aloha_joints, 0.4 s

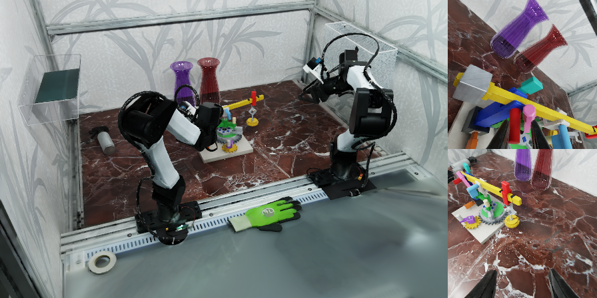R joints -24 49 46 -52 -52 -49, 235 -267 221, 64 58 -50, 67 -74 0, 52. L joints -52 74 23 34 -40 -57, 294 101 155, 95 -19 -24, 3 -72 70, 23. Camera -805 397 861, 76 -26 -60, -32 -95 0
[-0.899, 1.289, 0.395, 0.592, -0.693, -0.995, 0.24, -0.419, 0.862, 0.804, -0.901, -0.908, -0.856, 0.55]

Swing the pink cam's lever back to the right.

[-0.860, 1.352, 0.451, 0.633, -0.652, -0.957, 0.24, -0.419, 0.862, 0.804, -0.901, -0.908, -0.856, 0.55]
